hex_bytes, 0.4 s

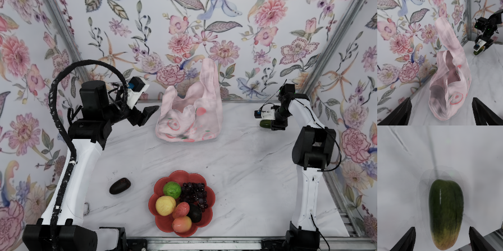R 425 811 685, 2 95 31, 14 -31 94, 67. L -133 487 509, 64 27 71, 66 28 -70, 77. Camera 868, 0 77 64, 100 0 0

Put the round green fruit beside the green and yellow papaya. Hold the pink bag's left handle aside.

9FA63A69E84F86572748E8008008008008008002E8
